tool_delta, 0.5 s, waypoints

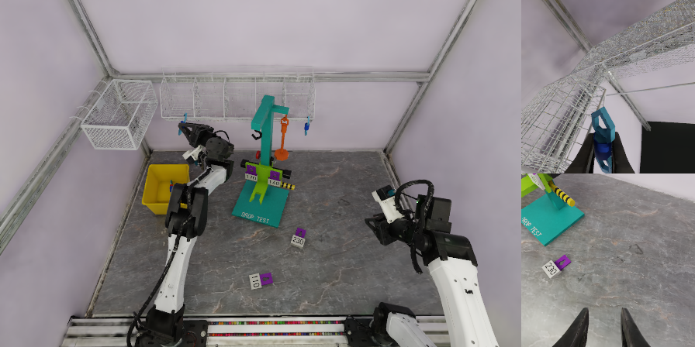R 338 661 365, -30 69 66, 91 0 41, 30. L -267 583 693, -86 -21 46, -29 -54 -79, 15. Camera 877, 1 77 63, 100 -1 0

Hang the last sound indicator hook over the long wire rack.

R500500500500500500501 L499480505500500501485
